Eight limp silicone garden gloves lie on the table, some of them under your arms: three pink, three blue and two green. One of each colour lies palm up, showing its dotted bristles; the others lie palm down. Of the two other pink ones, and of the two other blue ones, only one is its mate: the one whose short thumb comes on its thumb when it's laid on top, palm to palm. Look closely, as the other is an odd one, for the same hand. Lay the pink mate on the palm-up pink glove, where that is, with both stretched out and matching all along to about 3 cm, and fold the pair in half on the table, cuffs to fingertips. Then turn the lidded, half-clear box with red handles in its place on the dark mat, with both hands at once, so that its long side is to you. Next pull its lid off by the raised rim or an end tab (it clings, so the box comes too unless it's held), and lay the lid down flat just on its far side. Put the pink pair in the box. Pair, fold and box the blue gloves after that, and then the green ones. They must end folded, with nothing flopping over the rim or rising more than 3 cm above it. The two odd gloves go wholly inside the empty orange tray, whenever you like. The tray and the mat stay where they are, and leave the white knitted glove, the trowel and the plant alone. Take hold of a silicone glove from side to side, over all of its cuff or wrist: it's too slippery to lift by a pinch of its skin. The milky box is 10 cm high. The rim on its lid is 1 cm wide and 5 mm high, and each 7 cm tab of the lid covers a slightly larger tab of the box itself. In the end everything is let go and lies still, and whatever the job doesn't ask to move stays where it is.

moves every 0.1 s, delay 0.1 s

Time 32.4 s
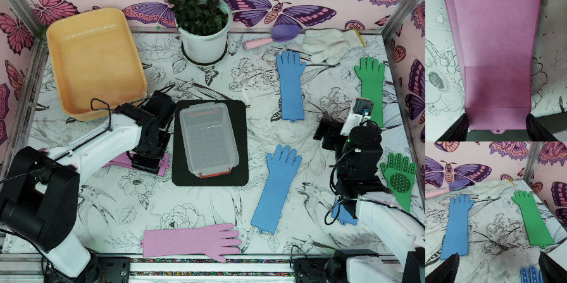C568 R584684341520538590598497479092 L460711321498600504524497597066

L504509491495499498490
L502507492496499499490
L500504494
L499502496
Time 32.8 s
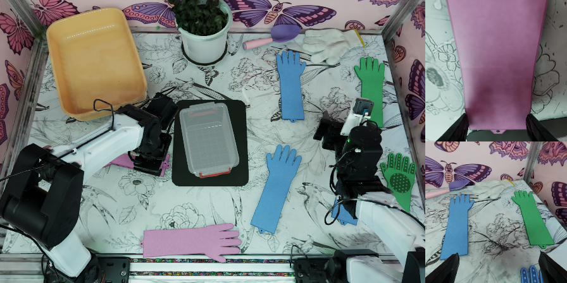C568 R584684341520538590598497479092 L461713319500600500523500597066

hold
hold
hold
hold
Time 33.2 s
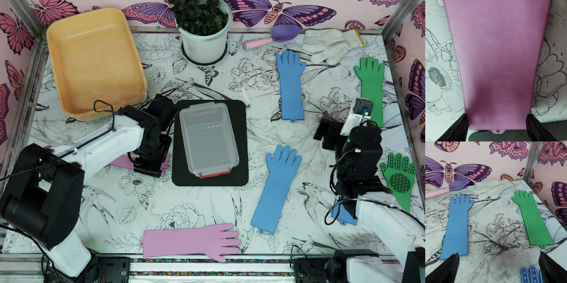C568 R584684341520538590598497479092 L461713318500600499522501597066

L499499501500500500522
L499499501500500500522
L499499501500500500516
hold
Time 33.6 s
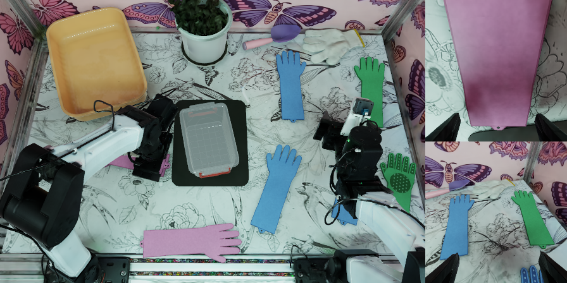C568 R584684341520538590598497479092 L461713318500600499522501597086

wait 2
L502500500
L504502499
L504505499
L504507500
L504509500
L503511500
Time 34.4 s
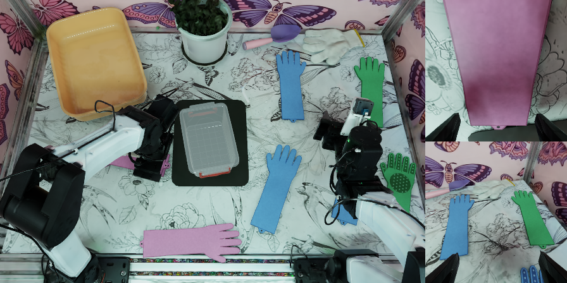C568 R584684341520538590598497479092 L462714318500600499523501597086

L502511500
L502509500
L502506500
L502505500
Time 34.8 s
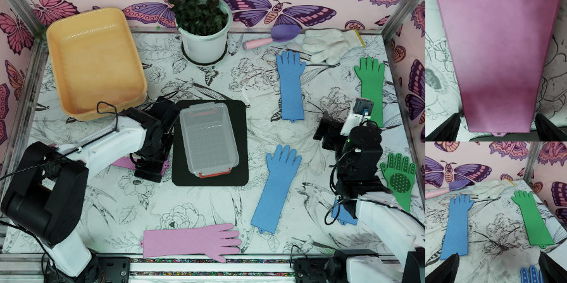C568 R584684341520538590598497479092 L462715318500600499523501597086

L502504500
L502504500
L502504500
L502504500
